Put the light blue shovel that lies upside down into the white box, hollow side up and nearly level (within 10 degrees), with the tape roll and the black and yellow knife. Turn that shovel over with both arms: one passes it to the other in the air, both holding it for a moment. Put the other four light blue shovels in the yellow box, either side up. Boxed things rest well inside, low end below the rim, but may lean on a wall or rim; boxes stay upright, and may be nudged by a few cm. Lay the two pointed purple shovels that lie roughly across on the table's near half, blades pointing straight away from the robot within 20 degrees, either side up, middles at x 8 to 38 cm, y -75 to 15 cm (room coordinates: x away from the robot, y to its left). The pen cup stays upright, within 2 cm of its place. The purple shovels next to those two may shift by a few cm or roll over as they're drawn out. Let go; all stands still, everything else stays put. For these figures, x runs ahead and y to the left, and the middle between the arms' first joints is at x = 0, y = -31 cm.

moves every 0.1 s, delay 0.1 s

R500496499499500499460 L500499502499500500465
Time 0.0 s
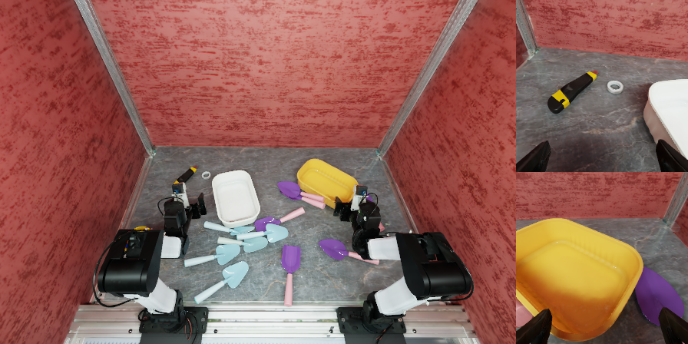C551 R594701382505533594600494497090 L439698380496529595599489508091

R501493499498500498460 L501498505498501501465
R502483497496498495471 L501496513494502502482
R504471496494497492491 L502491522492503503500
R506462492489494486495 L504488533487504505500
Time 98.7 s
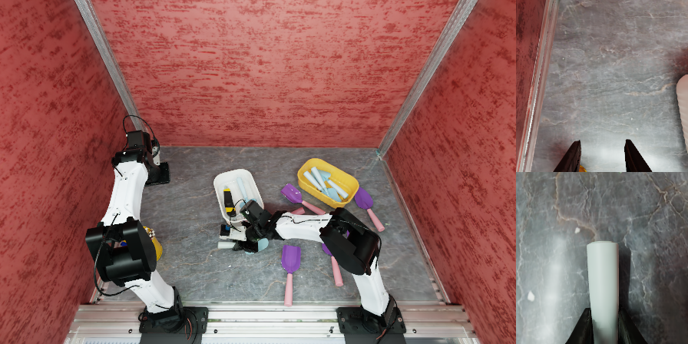C551 R482722339436577494490500600020 L418675381492589546598498520036

R501500499500500500481
R501499499500499500481
R501497499499500500490
R500494498499501500490
R500485498499502500490
R500477498499503500490
R501461500499504500490
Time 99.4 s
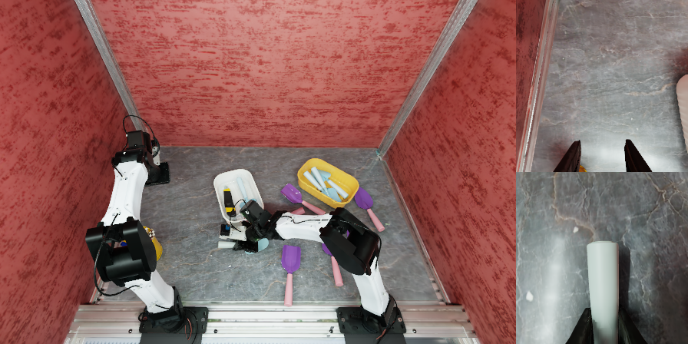C551 R482722339437577494491500600020 L418675381492589546598498520036

R502445502500505501490
R508432514501507503490
R517428523502509503490
R534439537501512502490
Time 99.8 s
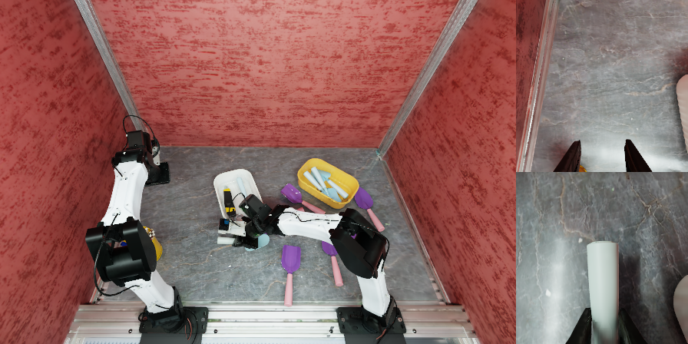C551 R482711340437578496495501600020 L418675381492589546598498520036

R549451549500515500490
R561464557499517500490
R564470558500517500490
R565473555501516502490
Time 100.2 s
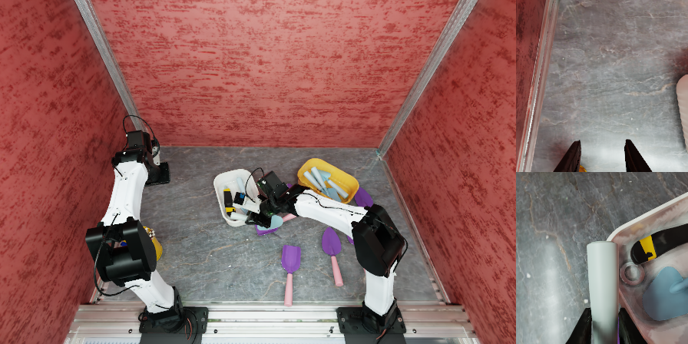C551 R497700358438578507513501599020 L418675381492589546598498520036

R563473554502515503490
R563473553502514504490
R563474553503514504490
R564479551503513504490
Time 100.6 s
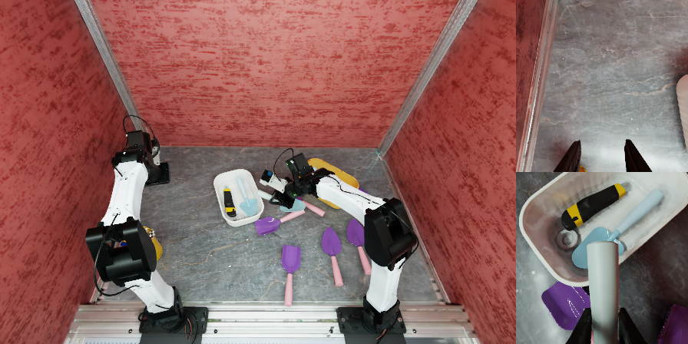C551 R519697378442579520534501594020 L418675381492589546598498520036

R565489548502513504490
R566498546500513503490
R566506545499513503490
R566509544500513502490
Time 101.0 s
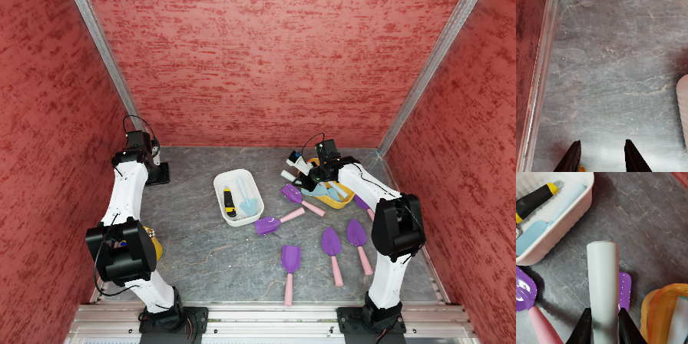C551 R542694396445577534552499586020 L418675381492589546598498520036

R567510542501513503490
R560514537501512503490
R553517533502510503490
R537521526503507503490
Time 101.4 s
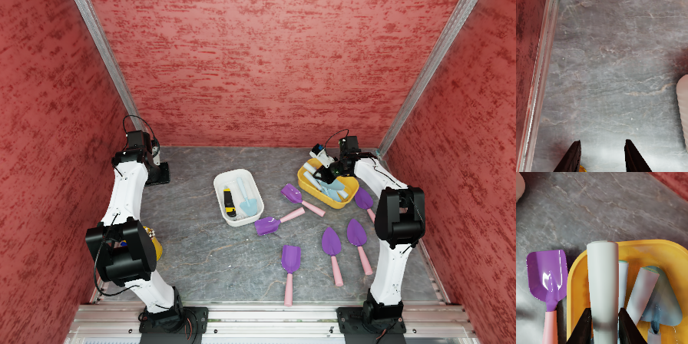C551 R565700410452578541566501575020 L418675381492589546598498520036

R524523521504504503490
R511519515505501503490
R504518509504499503490
R500513504503499503490
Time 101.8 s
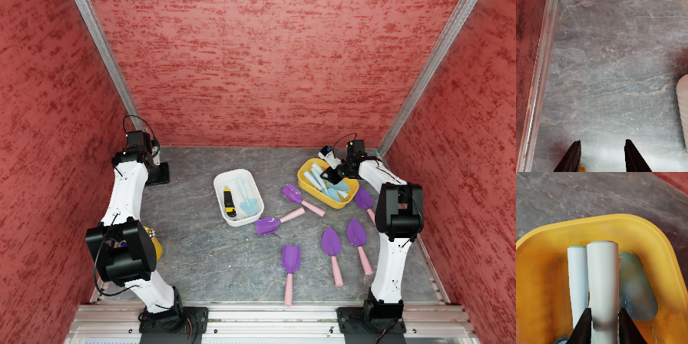C551 R574709415455577545571501570020 L418675381492589546598498520036

R500509503502499502490
R501504502502499502490
R500502502502499502490
R500502500
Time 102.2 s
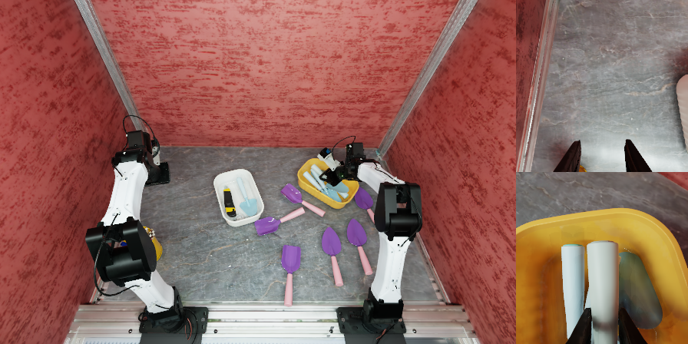C551 R574711416455576546571500571020 L418675381492589546598498520036

R500503499
R501502499
hold
hold
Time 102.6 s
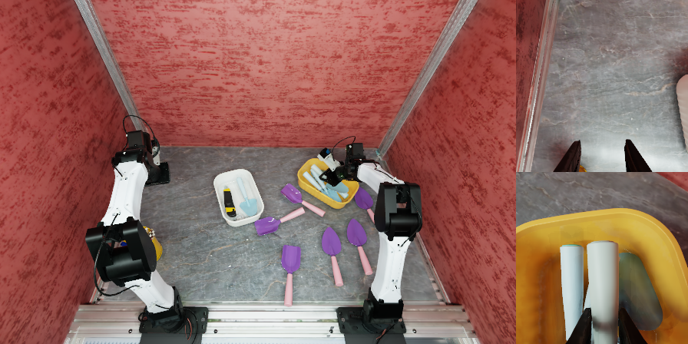C551 R574711416454576546571499571020 L418675381492589546598498520036

hold
hold
hold
hold
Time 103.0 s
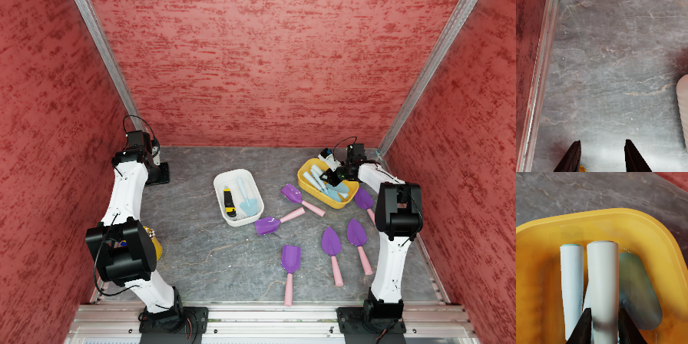C551 R574711416453575546570500571020 L418675381492589546598498520036

hold
R500501500499500500514
R500501500499500500514
R500501500499500500512
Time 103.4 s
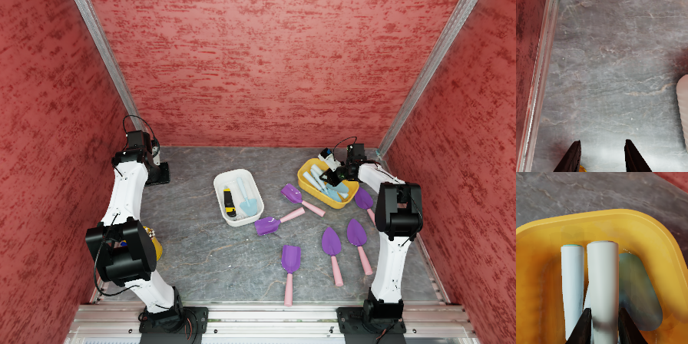C551 R574711416453575546570500571026 L418675381492589546598498520036

hold
hold
hold
R501496499
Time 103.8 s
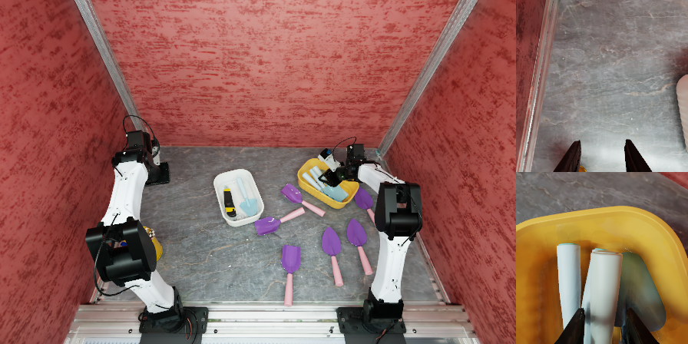C551 R574712416453575546570501571032 L418675381492589546598498520036

R503493497
R506483495
R508473492
R501459488
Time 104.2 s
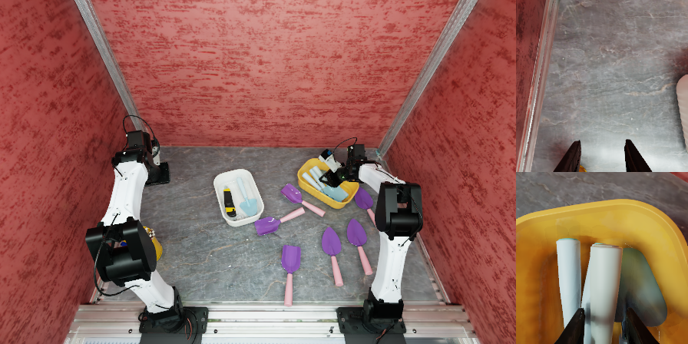C551 R575713414453576544570502571032 L418675381492589546598498520036

R493445486502498499500
R474436482503495498500
R460436479502493497500
R441448470499491496500
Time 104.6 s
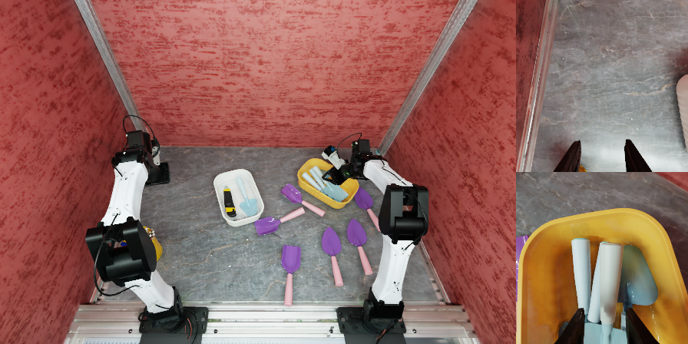C551 R574703411453577543570503572032 L418675381492589546598498520036

R430461463496491495500
R429468457495492493500
R433469456496494492500
R439467457498495492500
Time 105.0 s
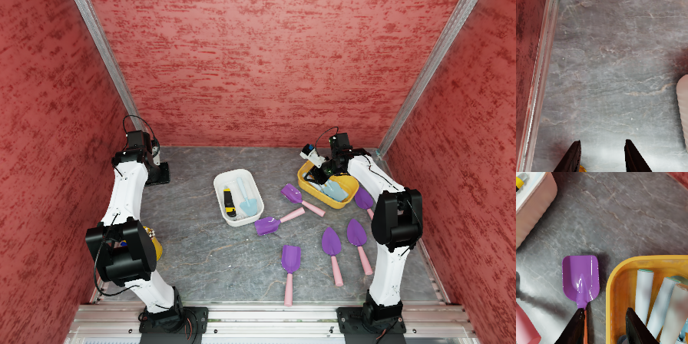C551 R550694400450580532558504581032 L418675381492589546598498520036

R442464458499496492500
R452466463500497493500
R461469467500499494500
R477476476501501495500
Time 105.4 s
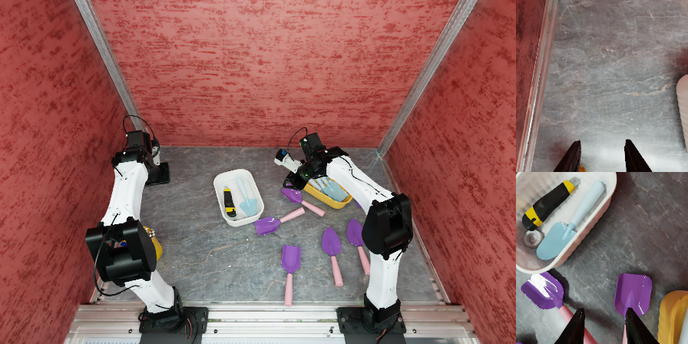C551 R529688387452584523549504587032 L418675381492589546598498520036

R488479482501502496500
R497482490502503497500
R502482495503503498500
R503483498504503498500
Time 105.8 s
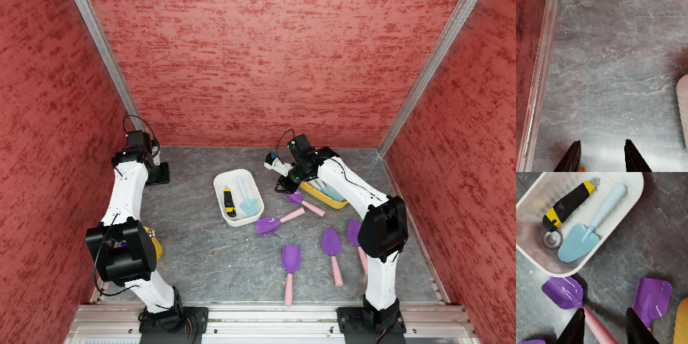C551 R523686382454587520547504588032 L418675381492589546598498520036

R503483499504503499500
R502483500504503499500
R502483500505503500500
R502484499504502500500
